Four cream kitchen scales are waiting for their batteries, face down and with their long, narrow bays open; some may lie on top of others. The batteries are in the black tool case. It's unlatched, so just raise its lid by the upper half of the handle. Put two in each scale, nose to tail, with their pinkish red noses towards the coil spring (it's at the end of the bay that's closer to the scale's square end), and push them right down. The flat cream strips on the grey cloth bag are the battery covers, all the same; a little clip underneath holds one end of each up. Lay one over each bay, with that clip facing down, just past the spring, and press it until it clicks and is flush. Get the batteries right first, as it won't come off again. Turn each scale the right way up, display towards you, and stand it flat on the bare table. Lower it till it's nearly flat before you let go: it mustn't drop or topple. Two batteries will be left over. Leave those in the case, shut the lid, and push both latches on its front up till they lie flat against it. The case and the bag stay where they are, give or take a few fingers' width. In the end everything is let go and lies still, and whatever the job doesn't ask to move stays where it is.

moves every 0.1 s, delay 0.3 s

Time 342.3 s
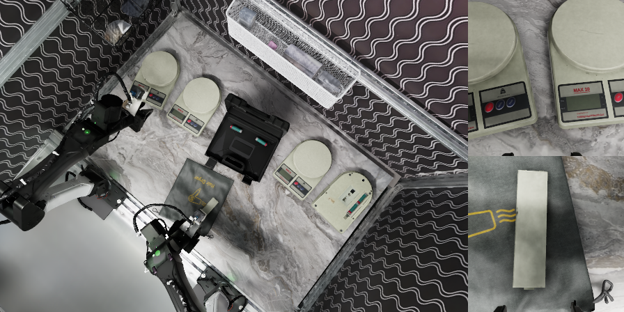C584 R467756214531589532577496436038 L424741322541572556579504438035

R497491505505500502500
R498494504503500502500
R498497502
hold
hold
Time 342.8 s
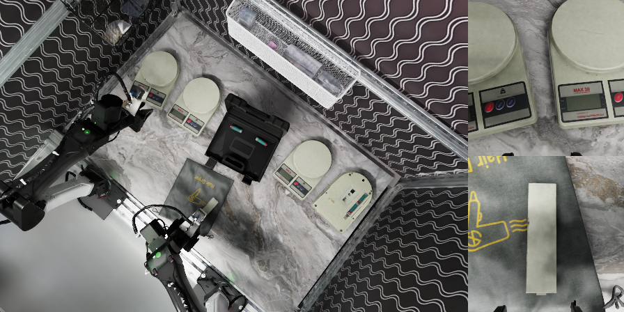C584 R467755216530588537576502435038 L424741322541572556579504438035

hold
R499505508501499502500
R498511515502498503500
R501517517502497503500
R505524514499496501500
R508529508496496500500
R508530507495496499500
